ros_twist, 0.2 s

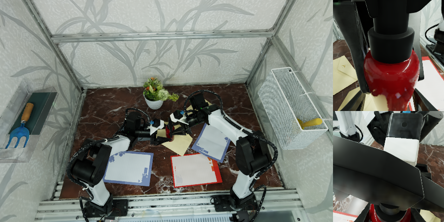R 302 -9 190, -20 90 -38, 98 21 -1, 43. L 304 -1 146, -1 -98 -18, -100 1 -1, 65. Camera -110 21 968, 55 -2 -83, -4 -100 -1

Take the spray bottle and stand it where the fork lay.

right_twist: {linear: {x: 0.006, y: -0.001, z: 0.000}, angular: {x: -0.01, y: -0.03, z: -0.01}}
right_gripper: {position: 0.028}
left_twist: {linear: {x: -0.010, y: 0.000, z: -0.005}, angular: {x: 0.00, y: 0.00, z: -0.05}}
left_gripper: {position: 0.028}
